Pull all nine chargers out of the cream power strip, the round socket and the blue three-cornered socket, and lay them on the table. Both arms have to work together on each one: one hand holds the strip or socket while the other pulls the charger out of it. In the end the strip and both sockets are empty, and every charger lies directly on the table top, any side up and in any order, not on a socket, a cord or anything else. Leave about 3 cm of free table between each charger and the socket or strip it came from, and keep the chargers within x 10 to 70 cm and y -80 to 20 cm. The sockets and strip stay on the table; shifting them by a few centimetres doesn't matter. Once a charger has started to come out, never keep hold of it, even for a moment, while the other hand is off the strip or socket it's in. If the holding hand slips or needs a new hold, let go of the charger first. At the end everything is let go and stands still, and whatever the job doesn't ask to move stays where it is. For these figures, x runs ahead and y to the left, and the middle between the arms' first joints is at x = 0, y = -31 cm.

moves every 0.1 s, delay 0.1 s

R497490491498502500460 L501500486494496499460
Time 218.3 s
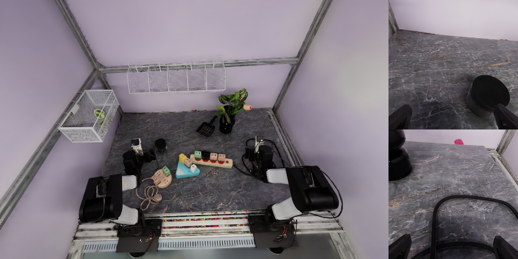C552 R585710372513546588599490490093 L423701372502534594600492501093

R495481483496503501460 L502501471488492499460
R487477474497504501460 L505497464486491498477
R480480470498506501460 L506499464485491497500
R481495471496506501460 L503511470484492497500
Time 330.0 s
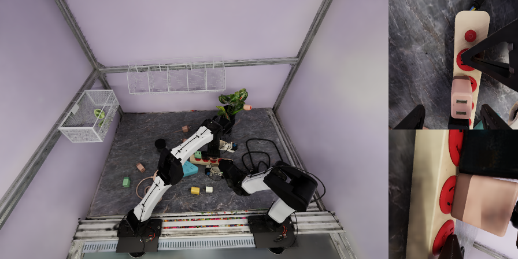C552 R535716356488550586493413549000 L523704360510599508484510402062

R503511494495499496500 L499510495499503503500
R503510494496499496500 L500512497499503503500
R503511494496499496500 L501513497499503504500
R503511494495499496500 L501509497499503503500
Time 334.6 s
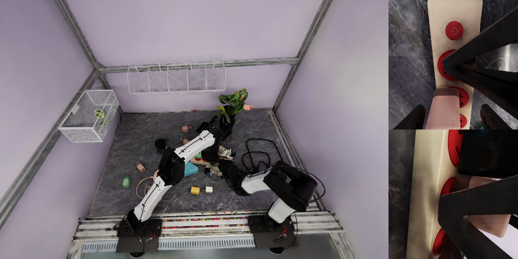C552 R534716356488550586494413549000 L522713357505600503481504402062

R504511495495498496500 L500512510503499501500
R504511494495498496500 L499513510503499502500
R503510494496498496500 L499513509502499502500
R502510494496498496500 L499513507
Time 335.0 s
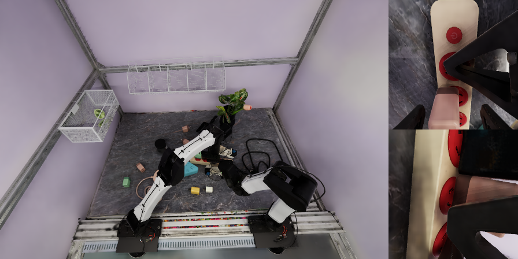C552 R534716356488550586494413549000 L523712357506600504480505402062

R503510494496498496500 L500512504
R504510495496499496500 L500512503
R504510495496499496500 L501510502
R504510495496499496500 L502506501
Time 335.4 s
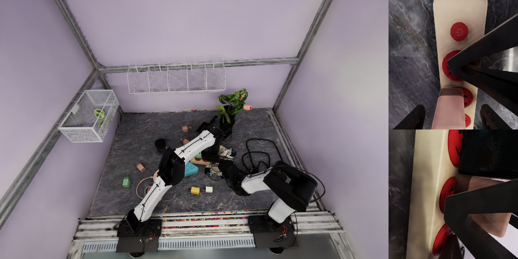C552 R534716356488550586494413549000 L522714358504600505480506402062

R504510495496498496500 L502502500
R504510495496498496500 L502498499
R503510495496498496500 L501495498
R503510494496498496500 L501495498
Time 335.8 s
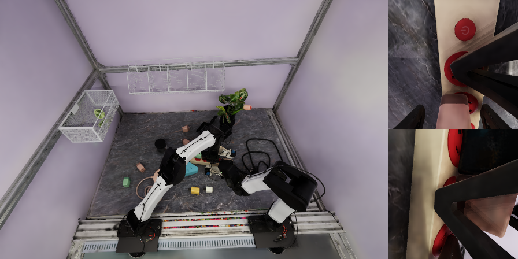C552 R534716356488550586494413549000 L522716359503600505480506402062

R501504498498499498500 L501486498
R499497502501500501500 L500477497
R499499501 L502473498
R499501500500499500500 L501478497500500499500
L496487493498501501500
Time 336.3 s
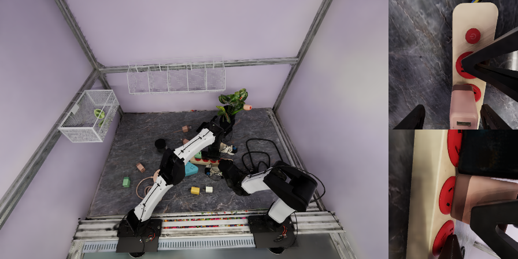C552 R534716356488550586494413549000 L524708361508599509482511402062

L491496489496501504500
R499494501501499501500 L491493490497501503500
R498488502502499502500 L493489492499501501500
R496473503505500504500 L494486493500501500500
